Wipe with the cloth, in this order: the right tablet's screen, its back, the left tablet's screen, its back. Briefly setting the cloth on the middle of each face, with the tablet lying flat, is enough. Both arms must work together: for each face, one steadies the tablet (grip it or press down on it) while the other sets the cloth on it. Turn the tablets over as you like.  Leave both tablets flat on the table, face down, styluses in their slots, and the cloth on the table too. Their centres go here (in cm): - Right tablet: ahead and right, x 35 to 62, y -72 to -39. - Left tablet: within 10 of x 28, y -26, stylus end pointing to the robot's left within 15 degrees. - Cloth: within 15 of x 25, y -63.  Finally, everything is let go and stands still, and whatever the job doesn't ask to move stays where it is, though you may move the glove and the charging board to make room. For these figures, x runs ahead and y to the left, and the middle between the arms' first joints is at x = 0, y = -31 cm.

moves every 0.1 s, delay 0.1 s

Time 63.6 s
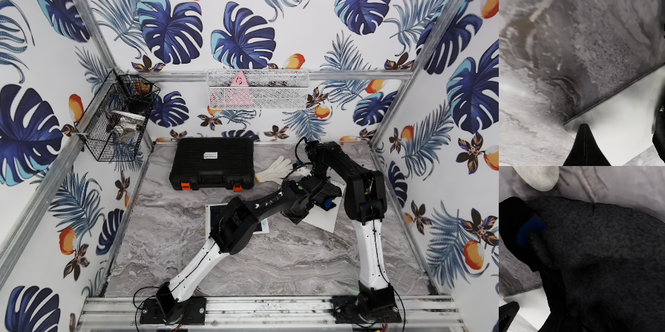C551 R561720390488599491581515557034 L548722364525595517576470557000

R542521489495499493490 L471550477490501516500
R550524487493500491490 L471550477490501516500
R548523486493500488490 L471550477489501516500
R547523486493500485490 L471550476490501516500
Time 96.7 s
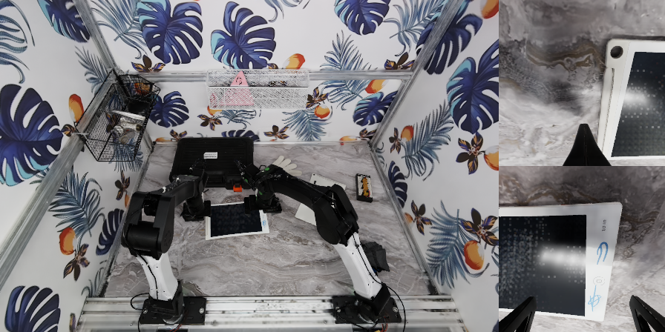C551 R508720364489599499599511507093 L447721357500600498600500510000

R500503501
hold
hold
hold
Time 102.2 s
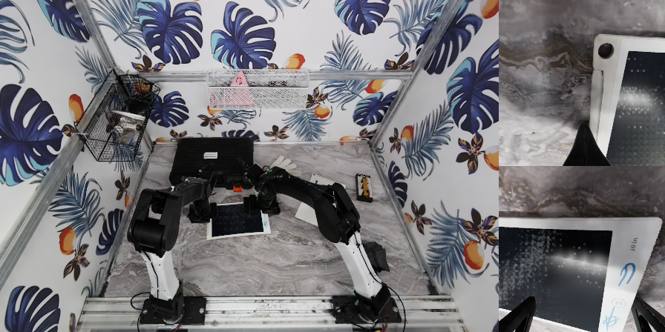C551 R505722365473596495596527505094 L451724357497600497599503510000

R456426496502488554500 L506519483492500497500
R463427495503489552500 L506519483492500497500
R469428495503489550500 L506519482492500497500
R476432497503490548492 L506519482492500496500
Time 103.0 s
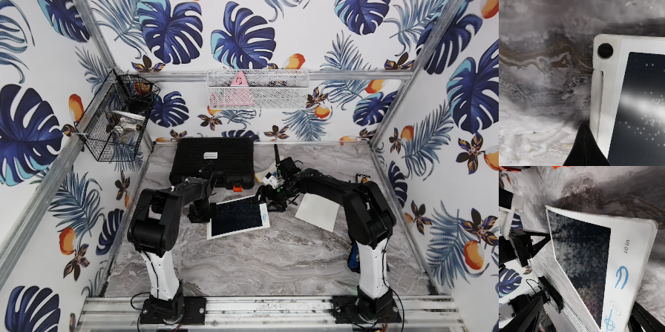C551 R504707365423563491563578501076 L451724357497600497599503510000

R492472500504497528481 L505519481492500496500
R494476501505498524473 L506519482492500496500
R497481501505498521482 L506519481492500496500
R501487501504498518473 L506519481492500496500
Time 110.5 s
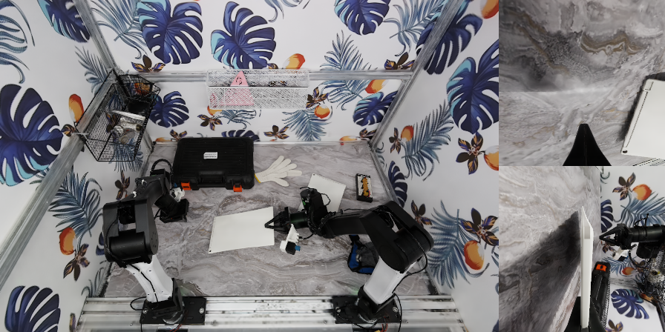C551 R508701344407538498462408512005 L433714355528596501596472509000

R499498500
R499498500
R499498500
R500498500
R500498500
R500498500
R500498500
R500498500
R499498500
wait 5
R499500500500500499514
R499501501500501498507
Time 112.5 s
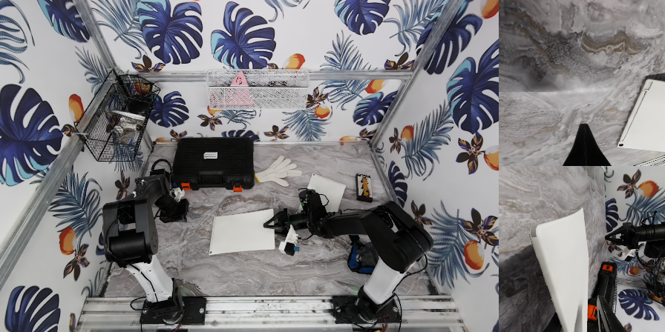C551 R508704344409542498459411517033 L433714355528596501596472509000

R502521509502509489520
R504526509501510487511
R506528506499510486509 L516490494500501495500
R508529503497511484500 L531480489500502491500
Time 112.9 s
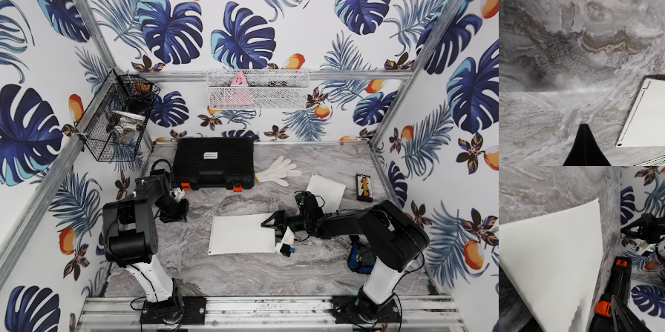C551 R508710345414551503450416522057 L433714355528596501596472510000

R514524500495508483500 L555480482502505485500
R518519498494505482500 L573483478504508482500
R522511501494504483500 L569500477502508483500
R526508501495504482500 L556513484502506486500
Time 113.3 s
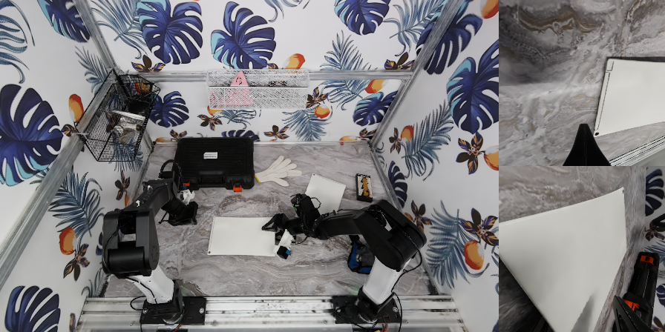C551 R510717345423563504441426531059 L448710348537593501593463501000

R533507498494505481506 L535519489500503490500
R538507496492506480506 L523520491498501494500
R544502497488511477509 L514511497499500495500
R548497497484515475506 L510506500499500496500
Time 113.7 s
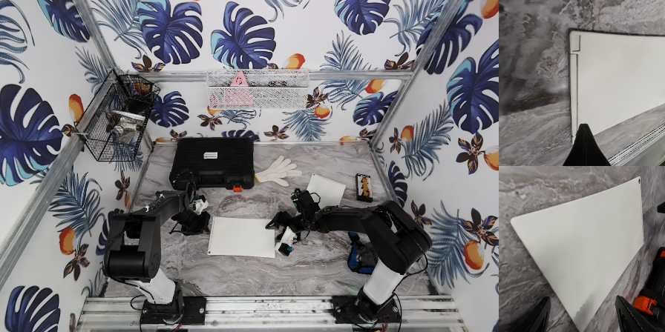C551 R516718345433574502433437539066 L457715342544590497590456497000

R552484496478533475512 L508504502499500497500
R553472496474549475509 L507503501498500497500
R547470494477553481506 L507503499498500497500
R541475495480552486500 L507503499497500498500
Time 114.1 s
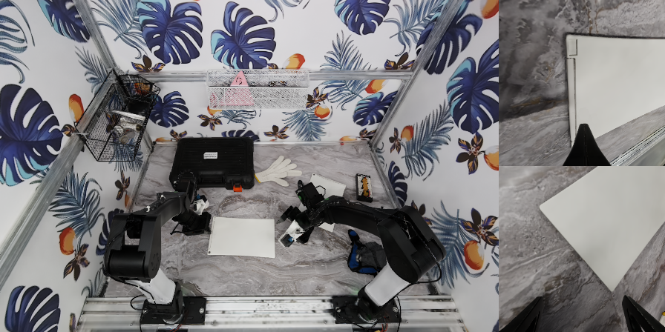C551 R528713346451587503439463570079 L458716343545589499589455496000

R538483492482549489500 L506502499498500498500
R535485494484547491500 L504501499
R540478492484558493504
R547470490483570494505
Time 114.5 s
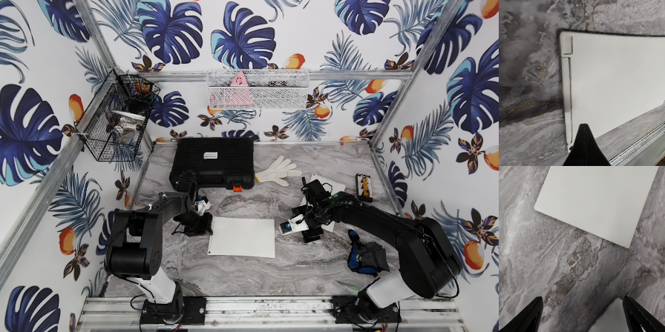C551 R538708345463593506477485596080 L460717343547588497588453497000

R554468484483579496500
R556470479483584497500
R556475474483586499500
R556479471483587500500
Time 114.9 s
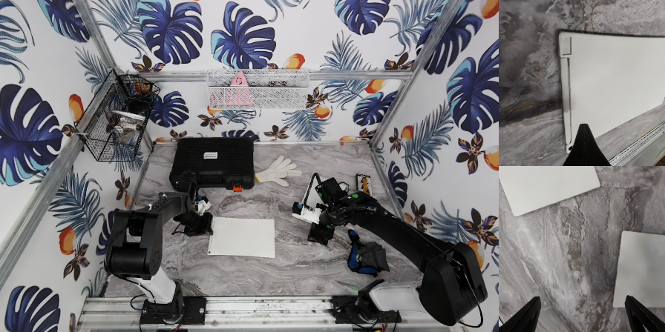C551 R553699341474595514549501587084 L460717343547588497588453497000

R555483469484588501500
R553485468485588501500
R549488469486587501505
R547490470487587501505
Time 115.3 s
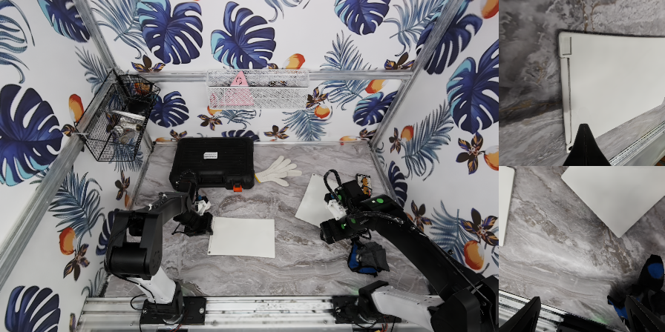C551 R567694333483597517595512528084 L460717343547588497588453497000

R545492474489587501500
R543493477490586501500
R541494480491584500500
R541494483491583499500
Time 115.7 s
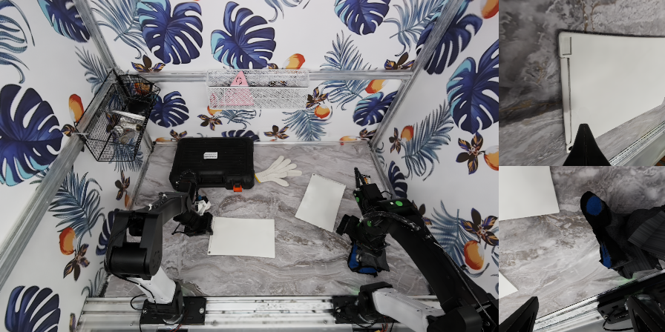C551 R581692322494599511574512434088 L460717343547588497588453497000

R539495486492576498505
R538496488493569498505
R532498490494551497500
R527498492495536497500
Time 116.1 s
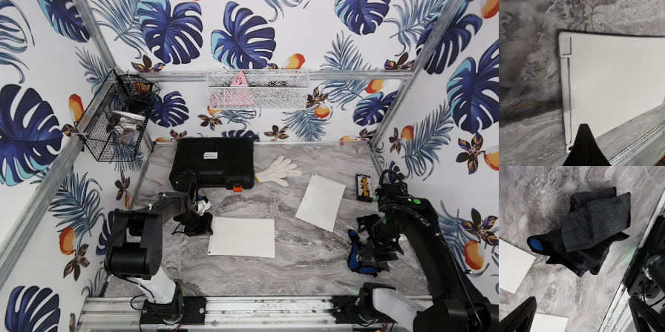C551 R591692318498600505505505400092 L460717343547588497588453497000

R518497494497519496500
R512497495498509496500
R508497495499503496500
R507497496499501496500
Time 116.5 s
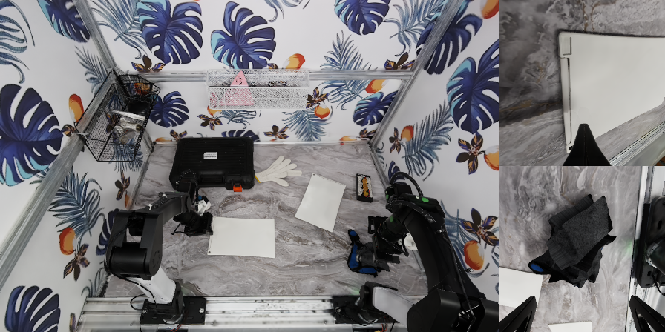C551 R594692318498600502482501402092 L460717343547588497588453497000

R507497496499500496500
R507497496499499496500
R507498496500499496500
R505498497
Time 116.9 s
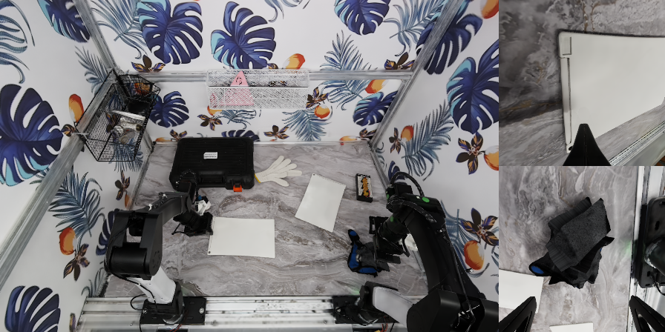C551 R595691317500600501480501402092 L460717343547588497588453497000

R503499498
R501499499
hold
hold
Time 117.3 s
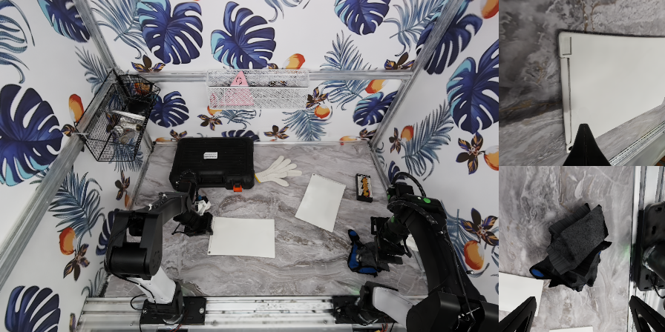C551 R596691317502600501480502402092 L460717343547588497588453497000

hold
hold
R502507506502510500500
R504515511504520500500
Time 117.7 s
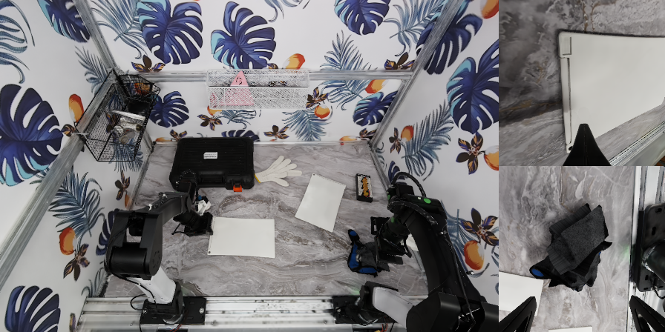C551 R596691317503600501481502402092 L460717343547588497588453497000

R504525512504522500500
R504533510502519500500
R502534508502512500500
R502533508502507500500
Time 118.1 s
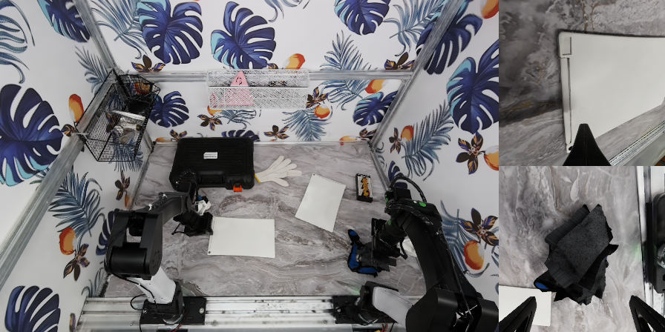C551 R597697318503600502466503406092 L460717343547588497588453497000

R502532507502504500500
R502531507502503500500
R501531506
R501531506
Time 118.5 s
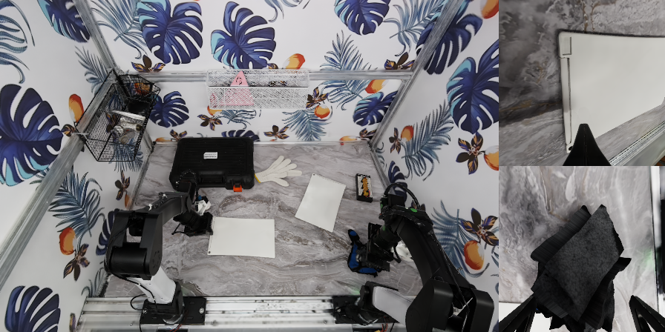C551 R597706318503600503463504407092 L460717343547588497588453497000

R500530504
R500529502500502501500
R499524499499502501500
R498521494496502502500
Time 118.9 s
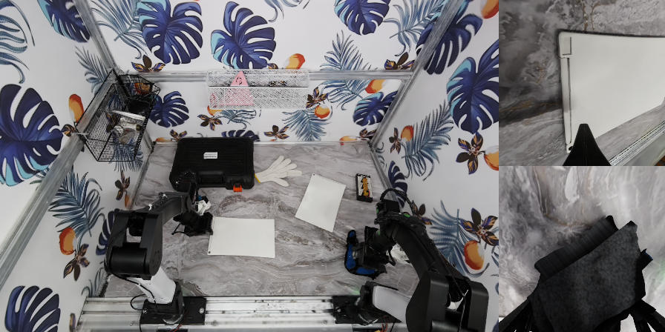C551 R597714319504600504463505407092 L460717343547588497588453497000

R497515492496502502500
R496512491495501502500
R496510490495501502460
R496510489495501502460
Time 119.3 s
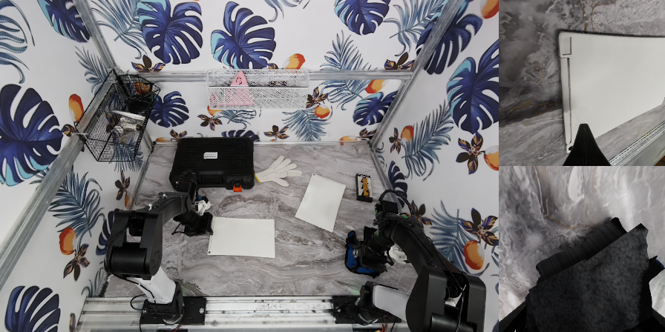C551 R598716320504600505463506407084 L460717343547588497588453497000

R496509489495502502460
R495509489495501503460
R495508490495501503460
R495507491496501502460
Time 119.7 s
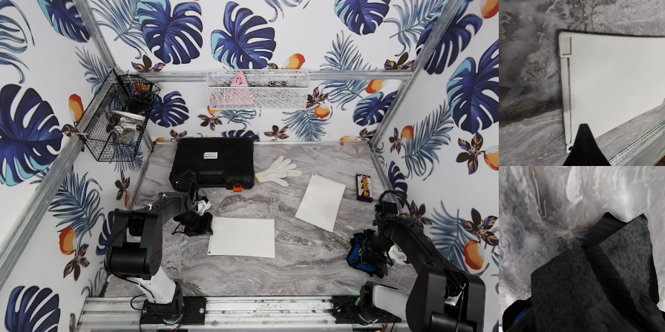C551 R598717320504600504463506407070 L460717343547588497588453497000

R496506491496501502490
R496506491496501502490
R497505491496501502490
R497505491496501502490
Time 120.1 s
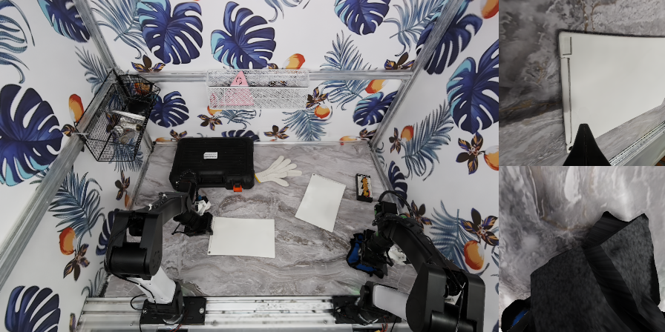C551 R598717320504600504462505408069 L460717343547588497588453497000

R497505491497501502490
R496505492497501502490
R497505492497501502490
R497505492497501501490
R497504492497501501490
R497504492497501501490
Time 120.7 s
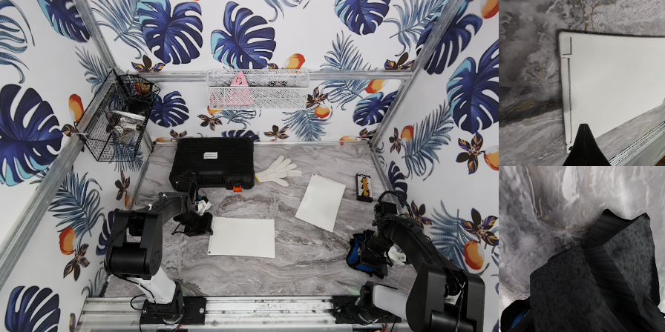C551 R598718320503600504462505408068 L460717343547588497588453497000

R498504492497501501490
R498503493497500501490
R498503493497500501490
R498503493497500501460
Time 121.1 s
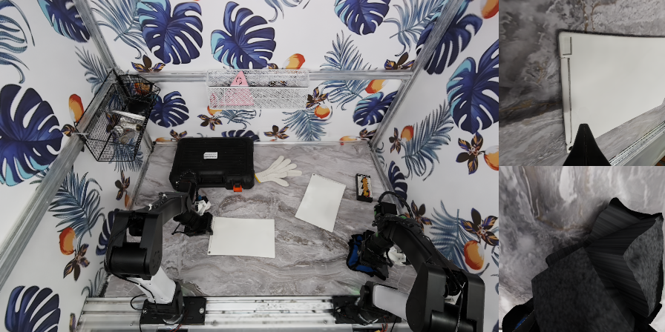C551 R597718319503600503461504408062 L460717343547588497588453497000

R498503493497500501460
R498503494497500501460
R498503494
R498503494
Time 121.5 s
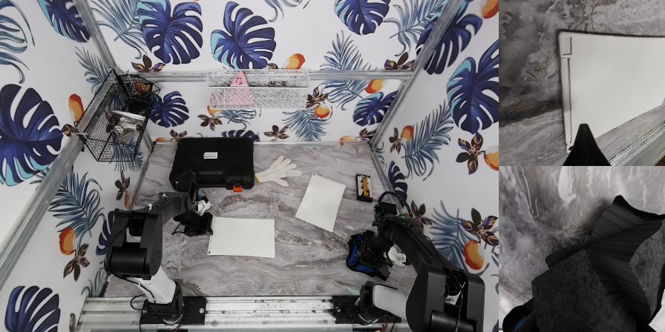C551 R597718319503600503461504408061 L460717343547588497588453497000

R498503494
R498503495
R498503495
R498503495
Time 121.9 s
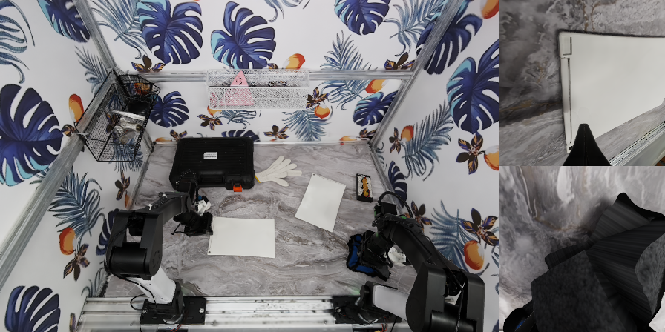C551 R597718319503600503461504408061 L460717343547588497588453497000

R499503495
R499503495
R499503496
R498503496
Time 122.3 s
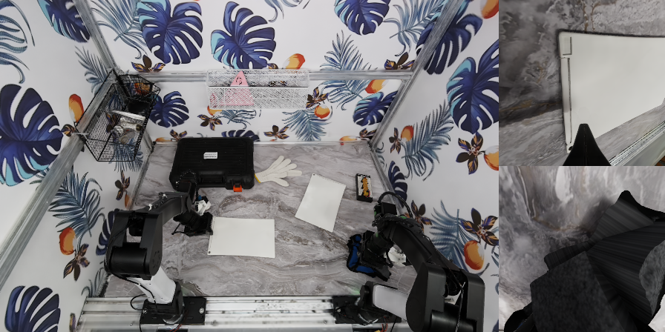C551 R597718319503600502461503408061 L460717343547588497588453497000

R499503496
R499503496
R499503496
R499503496
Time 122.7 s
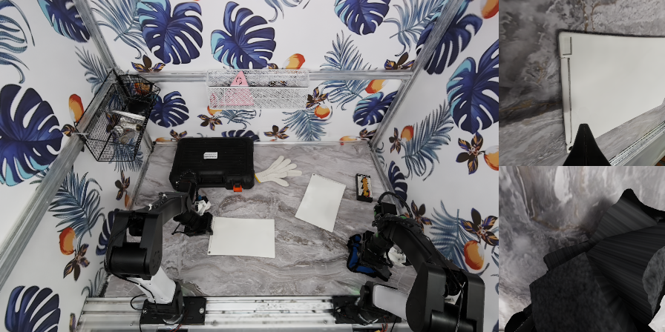C551 R597718318503600502461503408060 L460717343547588497588453497000

R499503497
R499503497
R499503497
R500503497
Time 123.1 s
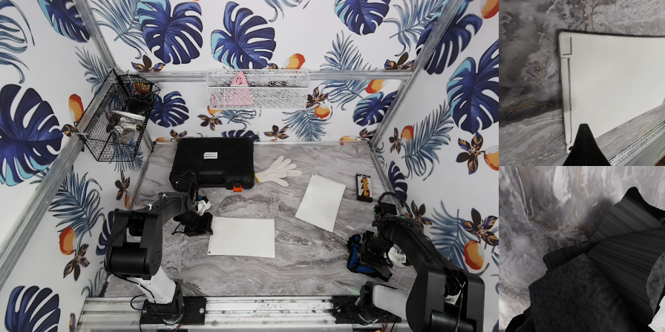C551 R597718318503600502461503408060 L460717343547588497588453497000

R500503497
R500503498
R500503498
R500502498
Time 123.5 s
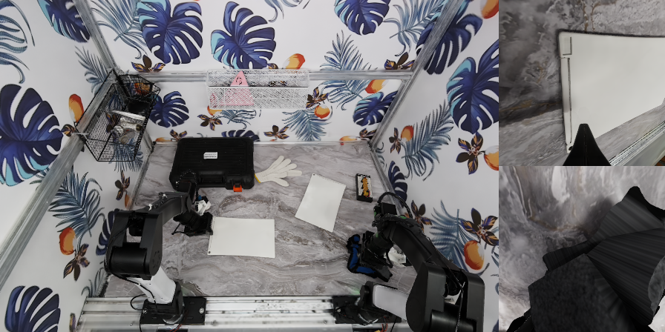C551 R597718318502600501461502408060 L460717343547588497588453497000

R500502498
R500502498
R500502499
R500502499
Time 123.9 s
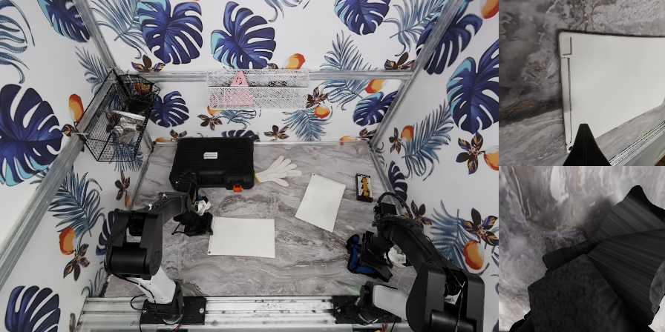C551 R597718318502600501461502408060 L460717343547588497588453497000

R500502499
R500502499
R500502499
R501502499
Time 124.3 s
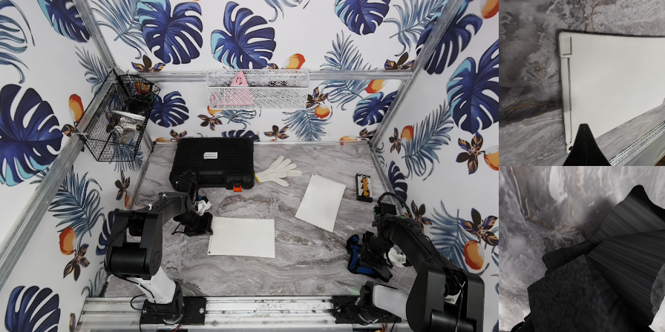C551 R597718318502600501461501408059 L460717343547588497588453497000

R501502499
R501502500
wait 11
R498489492496500501490 L504506503501502500500
R496476483492500502490 L507512505502504500500
R491453485493498502490 L507515504501504500500
R486435491496496502490 L504518502
R471431510504487502490 L500517500
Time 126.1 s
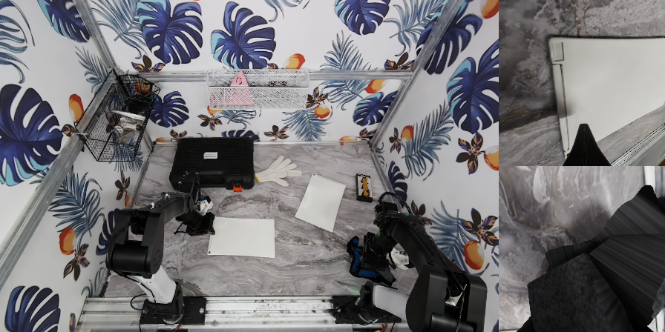C551 R596714314500600494461494408058 L461718343547588497588453494000

R454439519507479503460 L499516498
R435463520506470505460 L498517494497501501500
R426480522506466506460 L496518490495501502500
R421491521506464506490 L494519488495501503500
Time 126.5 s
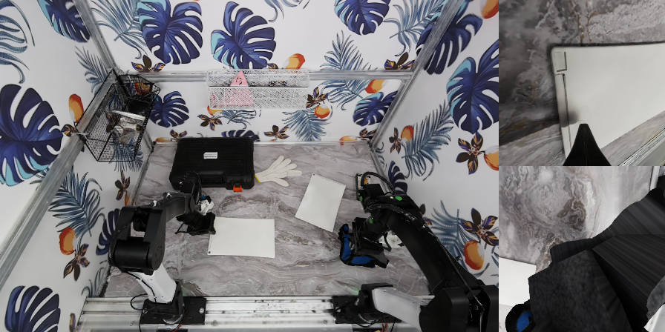C551 R581696320499600500491500400052 L462720345547588498588453494000

R419492524508462507490 L493519487495501504500
R417489528510462509490 L494516488495501503500
R415488529510460510490 L495514491496501502500
R414489528510459510490 L496512492497501502500
